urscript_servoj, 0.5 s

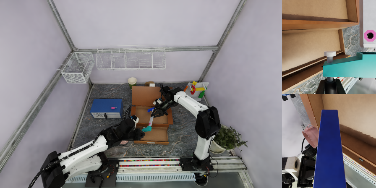R joints 25 109 92 -72 -52 28, 272 -30 173, -32 72 -61, -19 -68 -71, 12. L joints -51 57 35 -23 12 -51, 155 47 139, 26 -69 -68, -20 -73 66, 14. Camera -115 52 888, 63 0 -77, -1 -100 -1
servoj([0.4383, 1.9057, 1.5983, -1.2527, -0.9095, 0.4815]) # right
rq_move(223) # right
servoj([-0.8935, 0.9908, 0.6139, -0.3956, 0.2116, -0.8845]) # left
rq_move(217) # left

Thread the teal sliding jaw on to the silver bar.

servoj([0.4693, 1.9089, 1.6495, -1.2867, -0.8671, 0.4624]) # right
rq_move(255) # right
rq_move(255) # left
